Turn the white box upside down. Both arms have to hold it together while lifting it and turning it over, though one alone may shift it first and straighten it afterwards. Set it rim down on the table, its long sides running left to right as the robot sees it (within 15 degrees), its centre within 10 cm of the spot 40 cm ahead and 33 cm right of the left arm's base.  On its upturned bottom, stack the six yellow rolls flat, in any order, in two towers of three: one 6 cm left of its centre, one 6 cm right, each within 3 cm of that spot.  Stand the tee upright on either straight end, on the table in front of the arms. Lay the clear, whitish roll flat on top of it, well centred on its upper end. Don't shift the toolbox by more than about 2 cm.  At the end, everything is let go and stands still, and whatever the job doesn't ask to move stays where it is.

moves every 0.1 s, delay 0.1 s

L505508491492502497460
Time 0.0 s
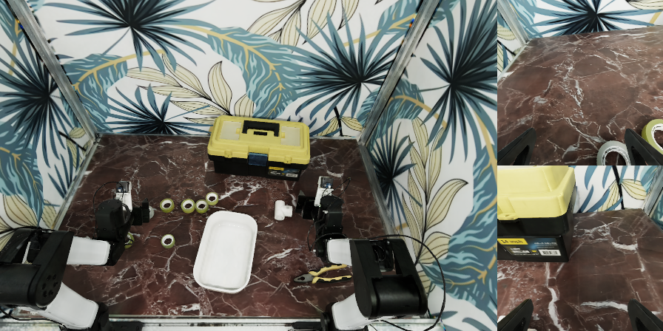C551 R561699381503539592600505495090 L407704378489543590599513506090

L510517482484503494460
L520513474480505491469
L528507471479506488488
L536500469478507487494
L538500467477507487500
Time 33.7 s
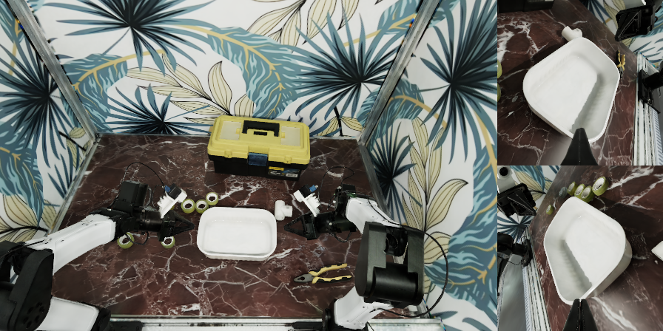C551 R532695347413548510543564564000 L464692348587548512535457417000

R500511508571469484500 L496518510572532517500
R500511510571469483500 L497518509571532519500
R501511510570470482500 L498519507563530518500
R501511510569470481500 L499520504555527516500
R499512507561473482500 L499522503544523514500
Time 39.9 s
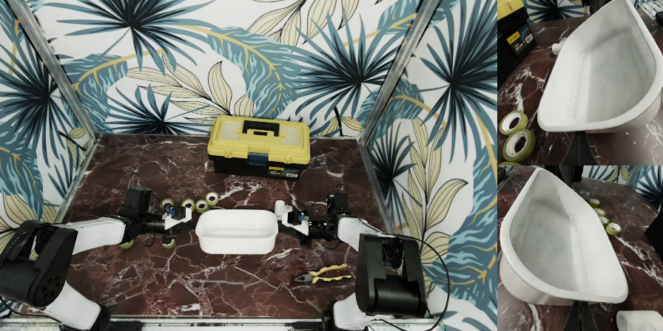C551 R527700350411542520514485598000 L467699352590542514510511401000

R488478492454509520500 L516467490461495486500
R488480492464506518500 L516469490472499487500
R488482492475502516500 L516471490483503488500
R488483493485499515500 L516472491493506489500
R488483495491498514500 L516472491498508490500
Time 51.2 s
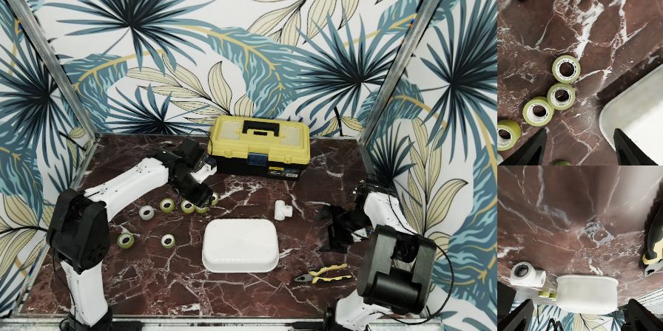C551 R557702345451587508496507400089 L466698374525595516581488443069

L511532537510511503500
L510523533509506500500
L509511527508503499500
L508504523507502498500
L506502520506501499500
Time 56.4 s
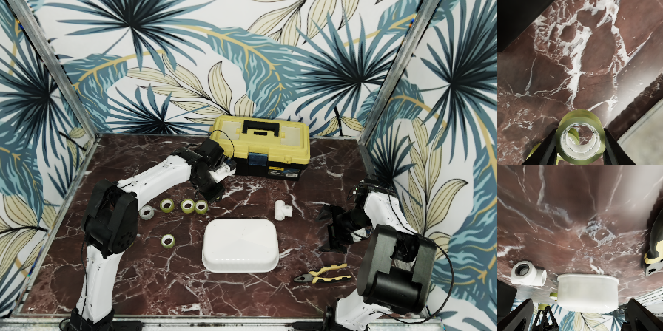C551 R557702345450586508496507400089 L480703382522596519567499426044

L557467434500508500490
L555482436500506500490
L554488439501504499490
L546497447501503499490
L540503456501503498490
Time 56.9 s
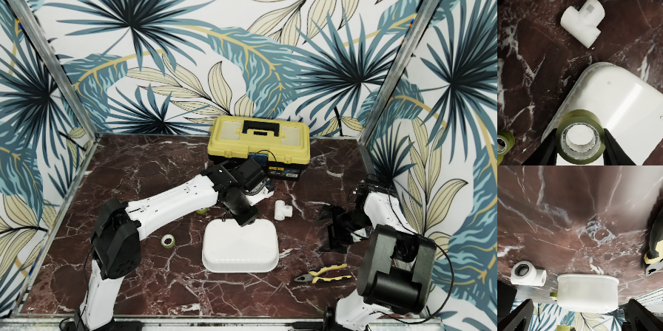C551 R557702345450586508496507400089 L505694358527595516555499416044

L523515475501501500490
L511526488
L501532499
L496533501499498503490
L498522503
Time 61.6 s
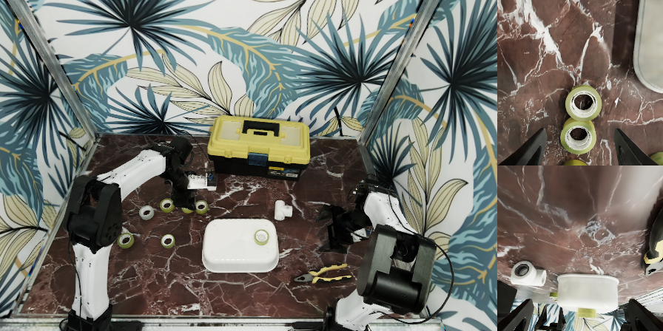C551 R557702345450586508496507400089 L460709381529596501506499400069

L508506497499504496500
L507506496498504496500
L507506494497503496500
L507506493497503497500
L505507493496503498500
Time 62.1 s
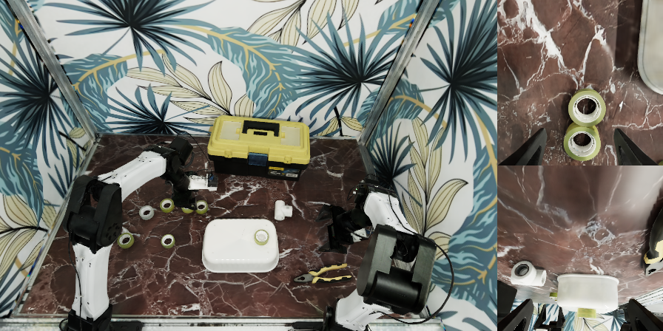C551 R557702345450586508496507400089 L461710382531595502504501400069

L503506495497502499500
L501504497
L500500498
L500498498
hold
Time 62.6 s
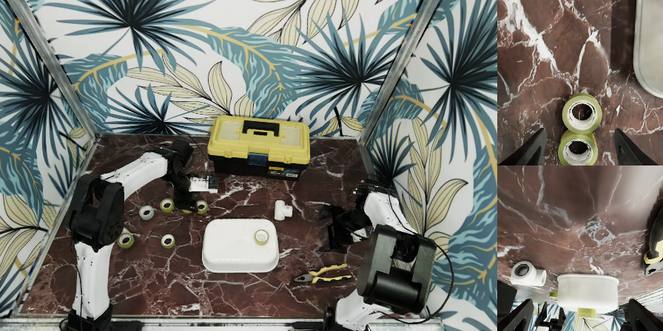C551 R557702345450586508496507400089 L462712381533594499502498400069

hold
L505508499
L509517497
L511521497
L511521500
L507513504
L503507505
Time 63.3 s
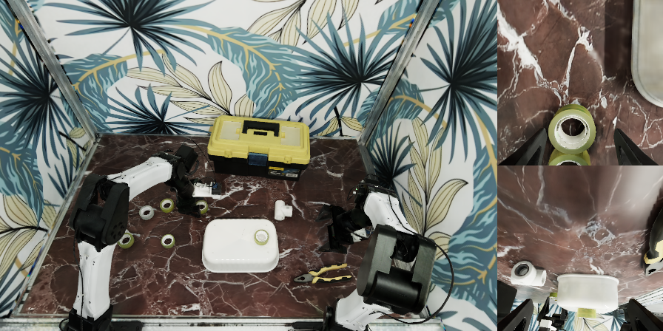C551 R557702345450586508496507400089 L464717378533594497500497400069

L502503505
L501502504
L501502503
L501502502
L500502502
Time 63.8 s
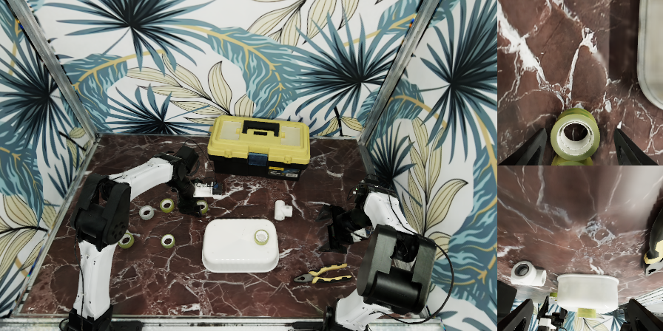C551 R557702345450586508496507400089 L465718379533594498501498400069

L500502501
L500502500
L499502500
L499502500
L498501500
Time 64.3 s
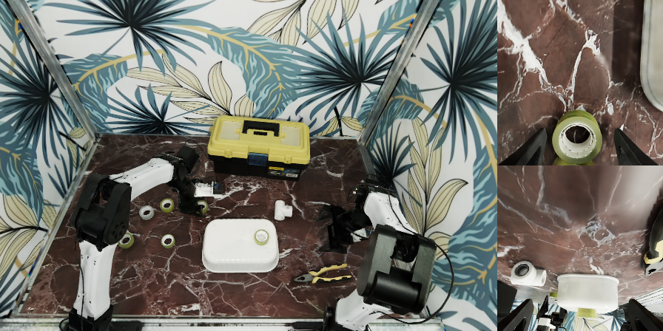C551 R557702345450586508496507400089 L465718379533594499502498400069

hold
hold
hold
hold
L500500500500500500492
L500500500500500500492
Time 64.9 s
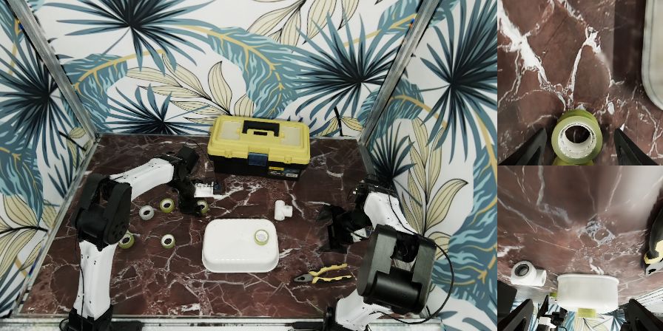C551 R557702345450586508496507400089 L465718379533594499502498400068

L500500500500500500484
L500500500500500500484
L500500500500500500484
L500500500500500500484
L500500500500500500484
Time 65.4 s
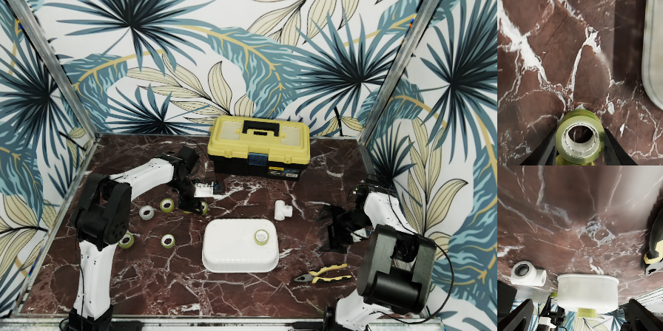C551 R557702345450586508496507400089 L465718379533595499502498400045

L500500500500500500484
L500500500500500500492
L500500500500500500492
L499499498499500500492
L499498496
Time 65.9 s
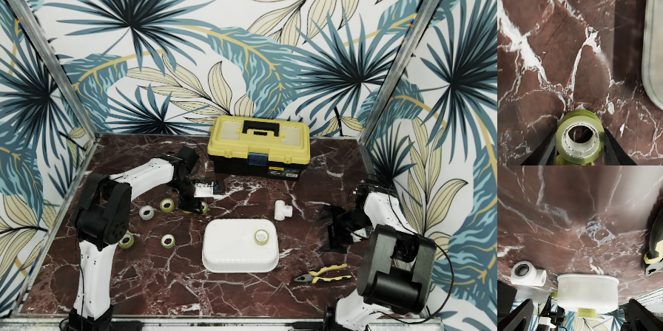C551 R557702345450586508496507400089 L465718379533595499502498400045

L496490493496498501490
L494481490494497503490
L501459487494489505490
L509439487496483507490
L530429483500476506490
L546423478504471504490
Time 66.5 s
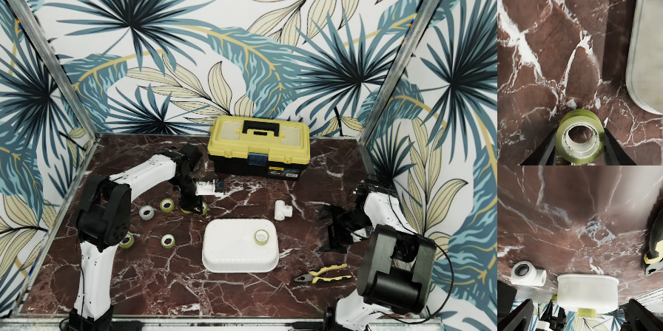C551 R557702345450586508496507400089 L466712376527596495512492401045

L557432469506469502490
L562442466506467499490
L563455464506467497490
L563461465506468494490
L561467467507474492490
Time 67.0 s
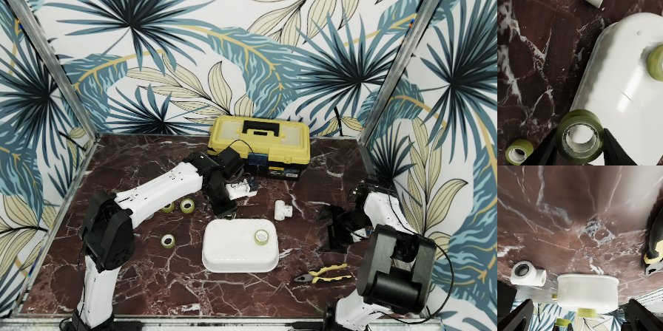C551 R557702345450586508496507400089 L493695360523597507539497408045

L560471471507480491490
L551482479506488492490
L544494485505494494490
L526511494503496497490
L512519501502497499490
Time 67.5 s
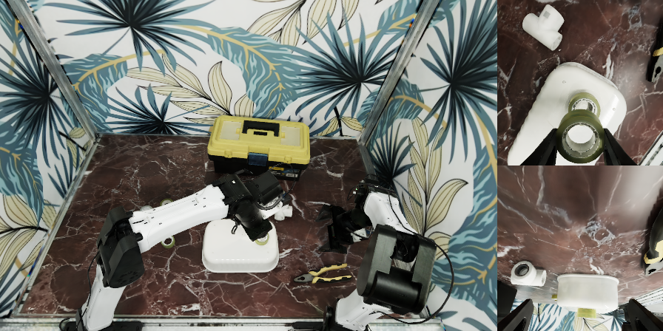C551 R557702345450586508496507400089 L514691345527595513550498413045

L505514507503497498490
L504510508503498498490
L506503509504498497490
L506498509504498497490
L504497508503499497490
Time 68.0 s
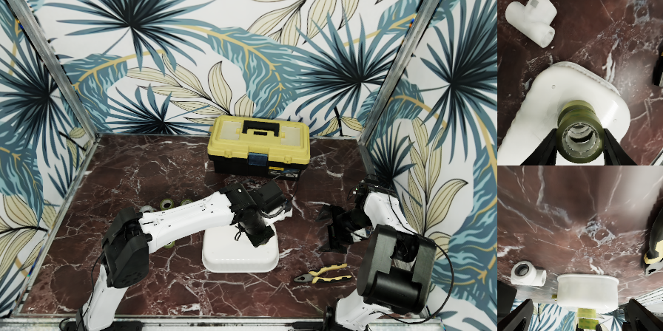C551 R557702345450586508496507400089 L515697344526596513551498414045

L503497506503499498490
L503497506502499498490
L503496506502499498490
L502496505
L502497504
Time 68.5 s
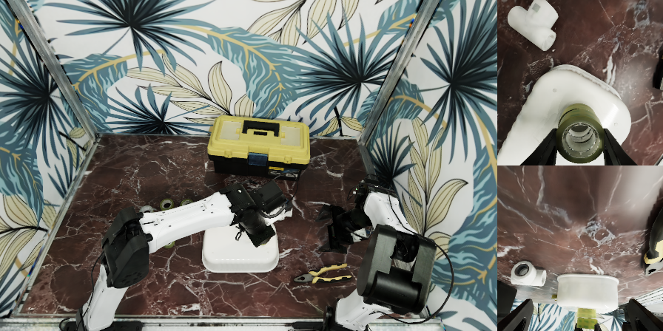C551 R557702345450586508496507400089 L515697345527595514551498414045

L501497503
L501498502
L500498501
hold
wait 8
L496486497499501502526
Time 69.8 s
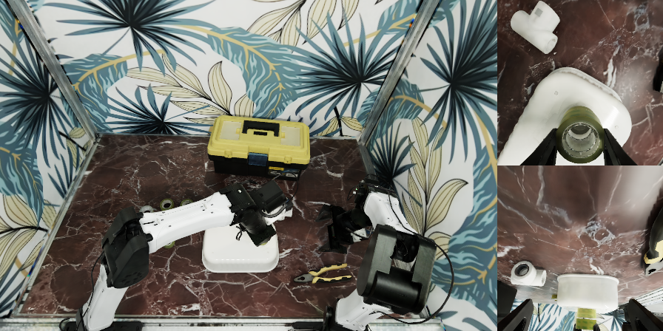C551 R557702345450586508496507400089 L516697345528595515551499414045

L492473493498502504526
L487463500498505502517
L482464506499509500500
L460479517499512499500
L445484526500514496500
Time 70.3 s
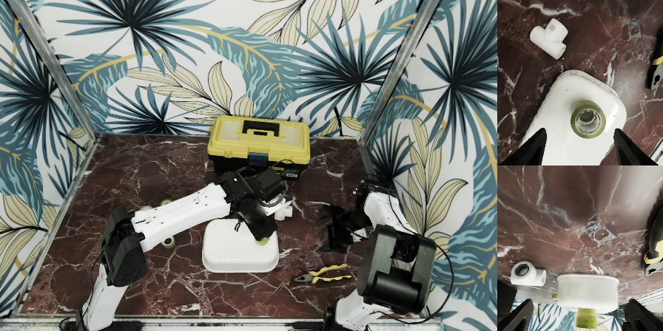C551 R557702345450586508496507400089 L514688348529595516549499413069

L434490531502515493500
L436495534504516490500
L440505533506517489500
L443512532508517489500
L444518532509516489500
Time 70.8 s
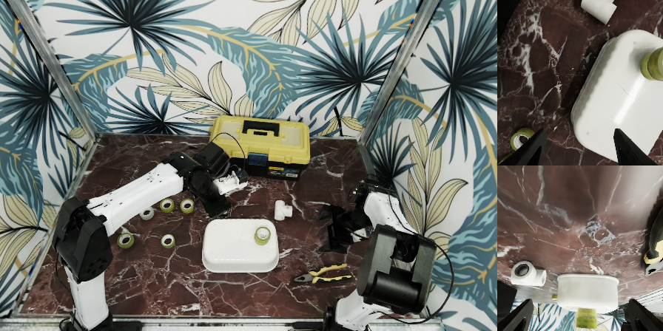C551 R557702345450586508496507400089 L483689364533593513544497410069

L445518533511515489500
L448522529509511490500
L450526524507508492500
L463528516504506494500
L473530511501505496500
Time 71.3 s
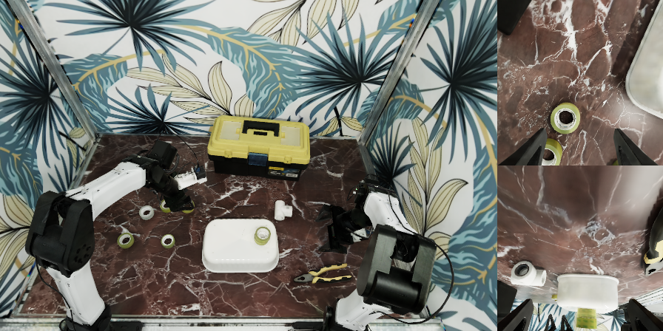C551 R557702345450586508496507400089 L456700376539590517542499409069

L489530506500506496500
L498531500499506497500
L504522496499506497500
L506512496499505496500
L507506496499505496500
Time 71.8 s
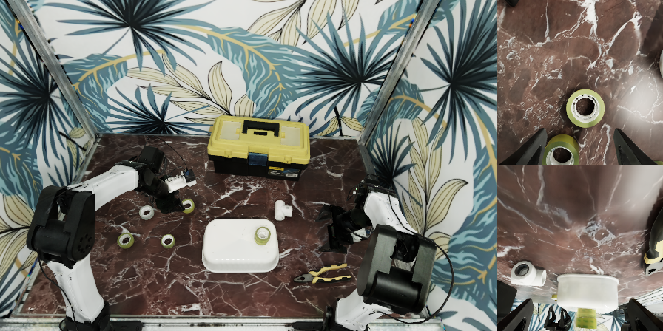C551 R557702345450586508496507400089 L447710381540590519541501409069

L507506495498504497500
L506507494498504497500
L505507494497504497500
L505506494497503498500
L503505494498502498500
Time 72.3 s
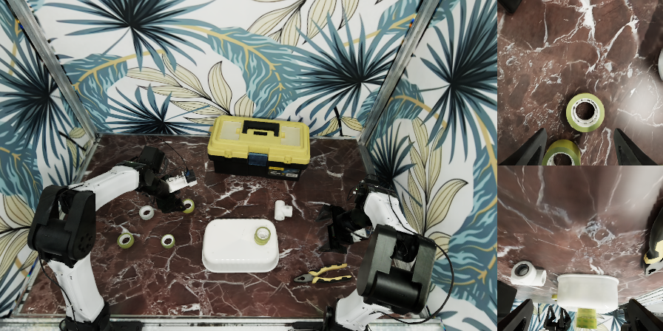C551 R557702345450586508496507400089 L448710381542589518539500408069

L501502496
L501501497
hold
hold
hold
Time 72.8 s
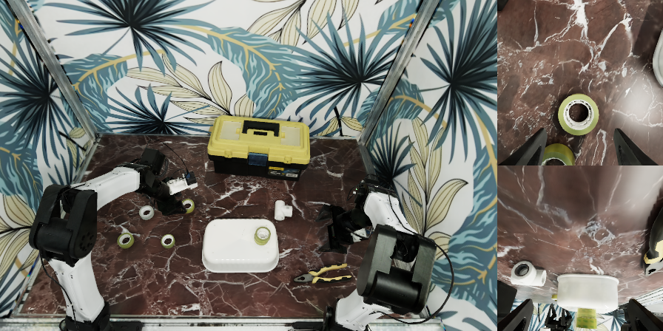C551 R557702345450586508496507400089 L449712379544588516537498407069

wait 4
L504508503
L509517504
L511521504
L510523503
L507515502
L504508503
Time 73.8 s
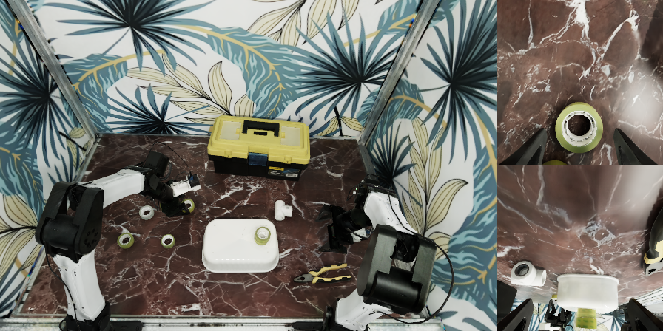C551 R557702345450586508496507400089 L451716380545588516537498407069

L502505502
L501505501
L501505500
L501506499
L501505499
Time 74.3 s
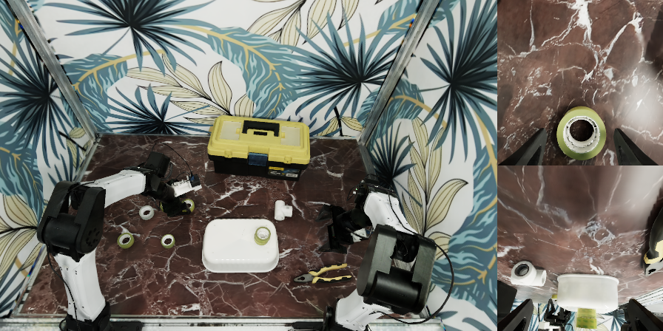C551 R557702345450586508496507400089 L452717381545588517537499407069

L500504500
L499502500
hold
hold
hold
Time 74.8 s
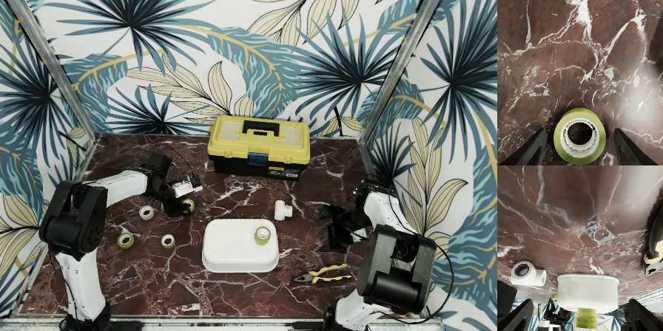C551 R557702345450586508496507400089 L452718381544588516538498407069

hold
L500500500500500500492
L500500500500500500492
L500500500500500500484
L500500500500500500484
L500500500500500500484
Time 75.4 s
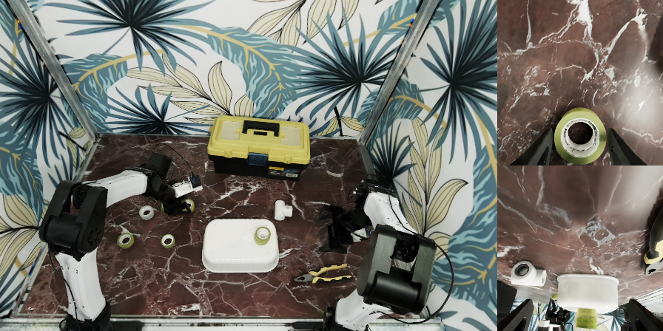C551 R557702345450586508496507400089 L452718381544588517538499407056

L500500500500500500484
L500500500500500500484
L500500500500500500484
L500500500500500500492
L500500500500500500492
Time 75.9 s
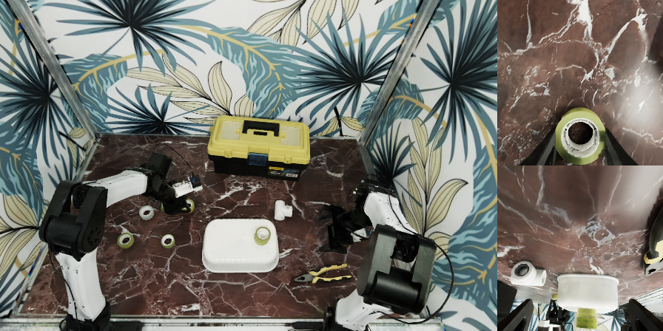C551 R557702345450586508496507400089 L452718381544588517538499407046

L499499497498500501492
L499499495
L498490492495500501490
L496481489494499502490
L508462484494499503490
L520444481496499503490
